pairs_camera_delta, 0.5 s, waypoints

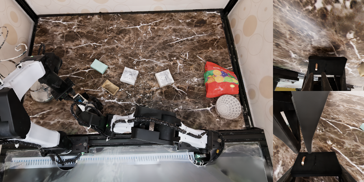R -257 54 804, -62 -49 61, 72 -67 19, 70. L -297 33 780, 30 53 79, 69 -70 20, 13. Camera 811, -1 -30 -95

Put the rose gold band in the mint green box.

R: position x=+0 y=+0 z=+0 rotation rx=+0.0 ry=+0.0 rz=+0.0 grip=-3 | L: position x=+0 y=+3 z=-1 rotation rx=-0.7 ry=+0.1 rz=+0.3 grip=+1
